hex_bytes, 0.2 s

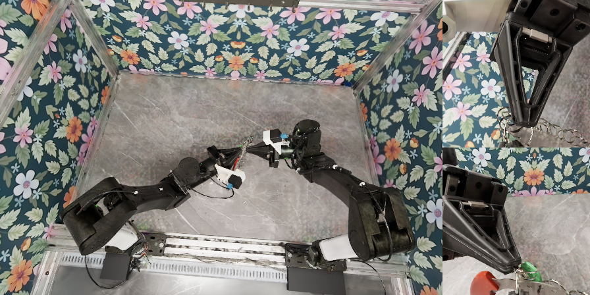R 99 691 299, -99 14 7, 8 1 100, 1. L 55 683 291, 84 3 54, 21 90 -37, 2. Camera 884, 0 91 41, 100 0 0

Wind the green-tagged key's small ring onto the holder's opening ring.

800800800800800800FFF800800800800800800FEA
